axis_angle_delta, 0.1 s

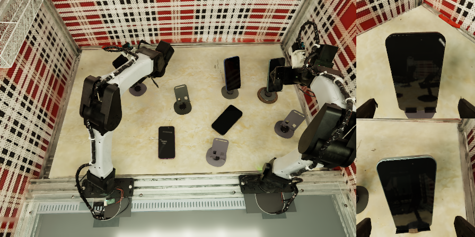R 404 -413 169, 70 7 -71, 8 -100 -2, 93. L 455 212 156, 50 64 -58, 78 -63 -2, 93. Camera -143 24 829, 47 0 -88, -2 -100 -2

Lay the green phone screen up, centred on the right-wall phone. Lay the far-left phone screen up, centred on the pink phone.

right position: 1.4 0.3 1.1; rotation: -0.12 -0.95 0.28 3.8; gripper: 9.4
left position: 0.6 0.3 0.6; rotation: 0.71 -0.71 -0.01 2.5; gripper: 9.4
